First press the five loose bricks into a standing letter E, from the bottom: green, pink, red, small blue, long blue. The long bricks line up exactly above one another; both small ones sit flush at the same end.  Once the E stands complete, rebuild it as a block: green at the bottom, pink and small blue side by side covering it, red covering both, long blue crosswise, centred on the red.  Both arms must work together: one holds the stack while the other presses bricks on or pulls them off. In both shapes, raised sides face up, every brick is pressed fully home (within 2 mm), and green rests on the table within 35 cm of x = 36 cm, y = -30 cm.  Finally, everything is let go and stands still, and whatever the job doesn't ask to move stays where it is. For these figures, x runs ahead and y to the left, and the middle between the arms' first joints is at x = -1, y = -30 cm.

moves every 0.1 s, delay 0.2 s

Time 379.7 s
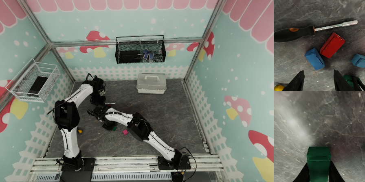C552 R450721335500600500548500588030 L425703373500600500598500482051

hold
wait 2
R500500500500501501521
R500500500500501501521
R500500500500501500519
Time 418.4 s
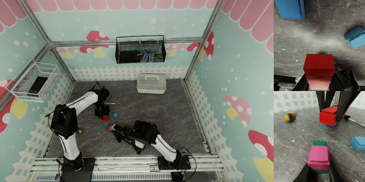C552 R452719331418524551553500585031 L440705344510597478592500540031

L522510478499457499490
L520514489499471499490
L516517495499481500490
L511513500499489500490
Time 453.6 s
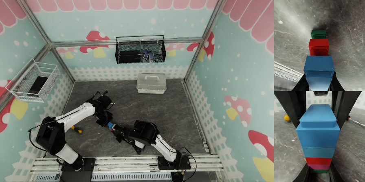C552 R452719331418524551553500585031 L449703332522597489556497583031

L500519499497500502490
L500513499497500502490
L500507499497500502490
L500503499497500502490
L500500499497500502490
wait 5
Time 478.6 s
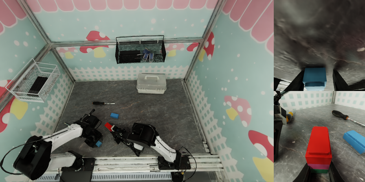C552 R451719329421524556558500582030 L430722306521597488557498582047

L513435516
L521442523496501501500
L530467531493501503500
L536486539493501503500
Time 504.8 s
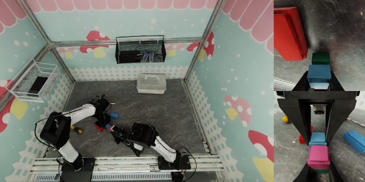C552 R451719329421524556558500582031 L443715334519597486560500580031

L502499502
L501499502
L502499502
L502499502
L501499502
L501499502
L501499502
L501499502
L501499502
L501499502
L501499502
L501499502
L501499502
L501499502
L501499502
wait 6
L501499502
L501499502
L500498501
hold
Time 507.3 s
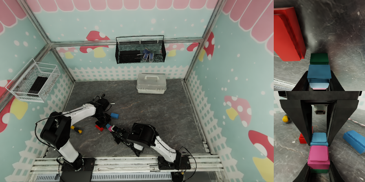C552 R451719329421524556558500582030 L443715334520597487560499580031

hold
L499500498
L499500498
L499500498
L499500498
L499500498
L499500498
L499500498
hold
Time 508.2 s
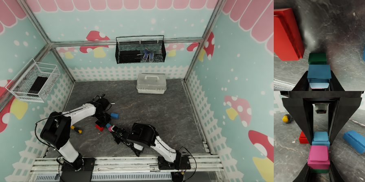C552 R451719329421524556558500582030 L444715335520597487560498580031

hold
hold
hold
hold
L500500499
hold
L499501499
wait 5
L499500498
hold
L499501499
L500500500
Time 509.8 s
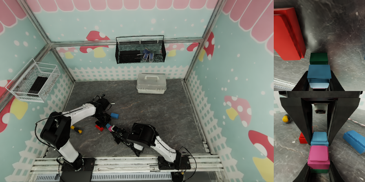C552 R451719329421524556558500582030 L443715334519597486560499580031

hold
hold
hold
hold
L501499502
L501499502
L501499502
L501499502
L501499502
L501499502
L501499502
L501499502
L501499502
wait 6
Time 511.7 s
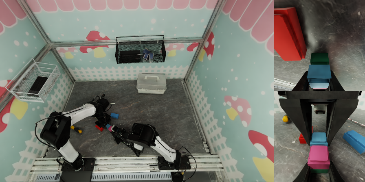C552 R451719329421524556558500582030 L443715334519597486560499580031

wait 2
L500502499
L500503499
L500506499
L499508498
L499511497
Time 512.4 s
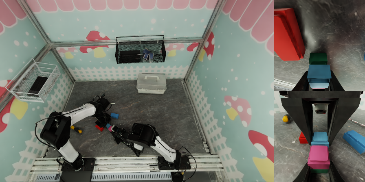C552 R451719329421524556558500582030 L444715335520597488560498580031

L499513495
L498515493497500501490
L498517492497500501490
L497522491496500501490
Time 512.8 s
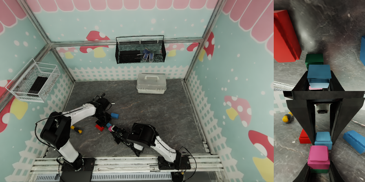C552 R451719329421524556558500582030 L444715336521597489560496580031

L497526492496500502490
L496526492496500502490
L496526492496500502490
L496519492496500502490
L496512491496501502490
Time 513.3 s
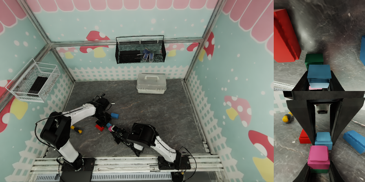C552 R451719329421524556558500582030 L444715336522597489560496580031

L496508491496501502490
L496505491496500502490
L496505492497500502490
L497505493497500502490
L496505493497500502490
L496506493497500502490
L497505493497501502490
L497505493497500502490
L497505493497500502490
L497505493497500502490
L497505493497501502490
L497505493497501502490
L497505493497500502490
L497505493497500502490
L495500494497500502490
L493494494497500502490
L494496494497500502490
L496497495
L500498500
L501500503
L502499504
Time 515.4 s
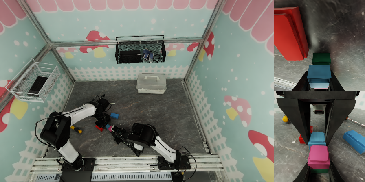C552 R451719329421524556558500582030 L443715333519597485560501580031

L502499504
L502499504
L502499504
L502499504
L502499504
L502499503
L502499503
L502499503
L502499503
L502499503
L502499503
L501499503
L501499502
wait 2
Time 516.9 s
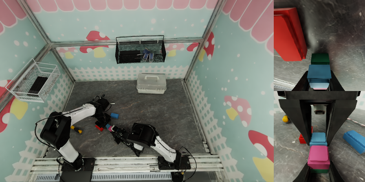C552 R451719329421524556558500582030 L443715334519597486560499580031

hold
L500499501
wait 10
L501500500
L501502500
L501505500
L500508500
L501510499
L500512498
L501514497
L501516496
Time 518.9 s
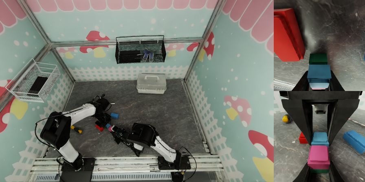C552 R451719329421524556558500582030 L444715335520597487560498580031

L500522496
L500528497
L500528497
L499528497
L499519497
L499511497
L499508496
L499505496
L499505496
L499505497
L500505498
L500505498
L500505498
L500505498
L500505498
L500505498
L500505498
L499500497
L499496497
L498496499
L496495501
L497496500
L498497500
L499498498
L500499498
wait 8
L499499498
L498499498
L498499499
hold
hold
hold
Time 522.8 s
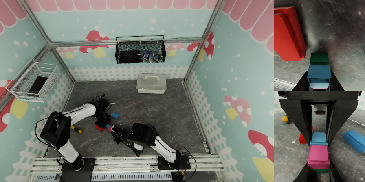C552 R451719329421524556558500582030 L443715334520597486560499580031

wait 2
L500500500
L500502500
L500505500
L500508501
L501510501
L501512501
L501514501
L500516500
L500523499
L500530499
L500528500
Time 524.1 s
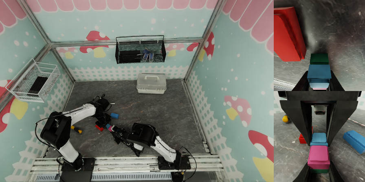C552 R451719329421524556558500582030 L443716334520597487560499580031

L500526499
L500525499
L500516499
L500506499
L500503499
L500500499
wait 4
L500500500500501500518
L500500500500500500518
L500500500500500500517
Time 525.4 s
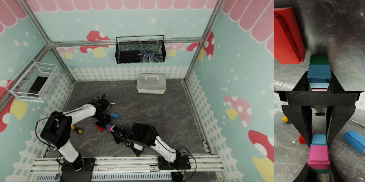C552 R451719329421524556558500582030 L443717334520597487560499580031

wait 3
L501494501
L501487500
L496469501
L492453501
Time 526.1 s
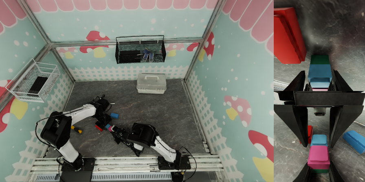C552 R451719329421524556558500582030 L443716334520597486560499580048

L473457501501498499500
L454469500501497500500
L451495495499497501500
L462513493
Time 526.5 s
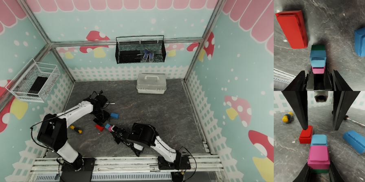C552 R451719329421524556558500582030 L440706336521597488558498581048

L479519492
L490516497501503499500
L495510503503502499500
L497507504503501499500
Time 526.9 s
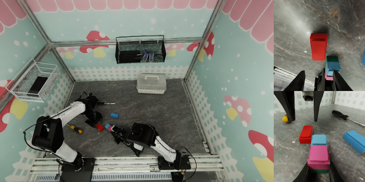C552 R451719329421524556558500582030 L429708334519597485556502583048

L498504503
L498504502
L498504501
L498504501
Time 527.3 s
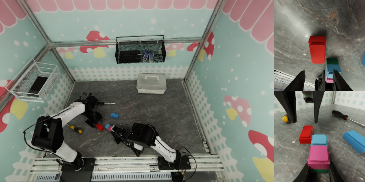C552 R451719329421524556558500582030 L428709334520597486557500582048

L498503501
hold
hold
hold
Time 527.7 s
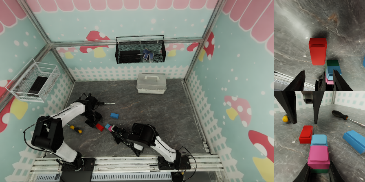C552 R451719329421524556558500582030 L428710334520597487557499582048

hold
hold
L499508499
L497516500
L497525500
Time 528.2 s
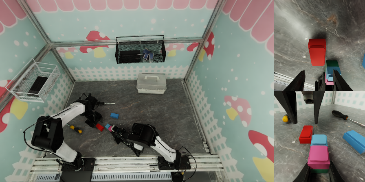C552 R451719329421524556558500582030 L427710335520597487557499582048

L498530503
L500526504
L501518506
L502509507503501499500
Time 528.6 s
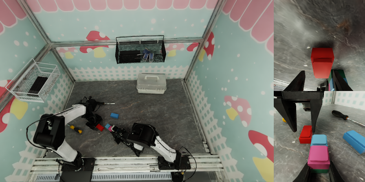C552 R451719329421524556558500582030 L426718333520597485557501582048

L501504506
L501502504
L501502501
hold
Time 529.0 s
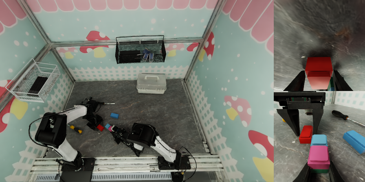C552 R451719329421524556558500582030 L426721335520597488557499582048

hold
hold
hold
hold
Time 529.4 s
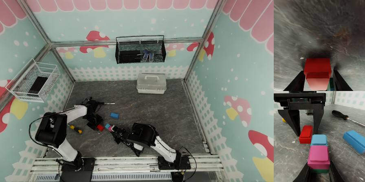C552 R451719329421524556558500582030 L426721335520597487557499582048

hold
hold
L500500500500500500460
L500500500500500500460
L500500500500500500471
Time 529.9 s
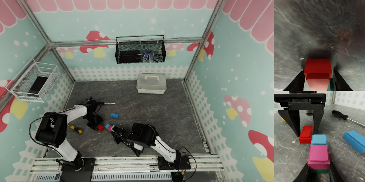C552 R451719329421524556558500582030 L427721335520597487557499582039

L500500500500500500470
L500500500500500500470
L500493500
L500486500
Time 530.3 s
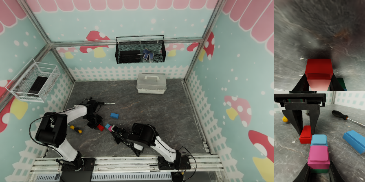C552 R451719329421524556558500582030 L427721335520597487557499582031

L500466500
L501447501
L514433503
L525430499501501500490
L541457490498502500490
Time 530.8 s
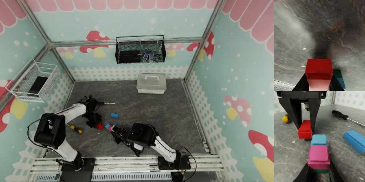C552 R451719329421524556558500582031 L427714336520597487557499582031

L549484484496501501490
L539509482495499501490
L527521488497497501490
L514522495499495500490
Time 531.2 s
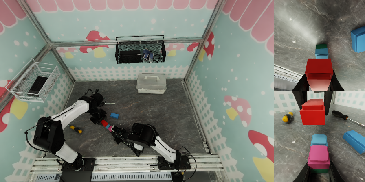C552 R451719329421524556558500582031 L442702334519597487564498577031

L509517499500495499490
L508507504502497499490
L507501505502498498490
L505499503
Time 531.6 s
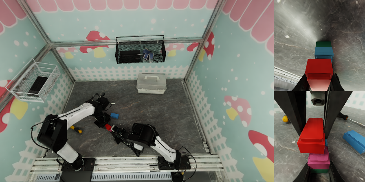C552 R451719329421524556558500582031 L444709331518597485561501579031

L504499501
L503499500
L503499500
L502499499
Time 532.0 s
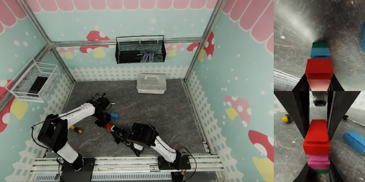C552 R451719329421524556558500582031 L445709332519597486561499579031

L502499499
hold
hold
hold
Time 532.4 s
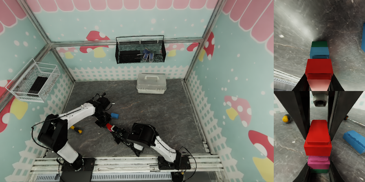C552 R451719329421524556558500582031 L445709332520597486560499580031

hold
L501501500
L502503499
L503504499
L503504499
L503502500
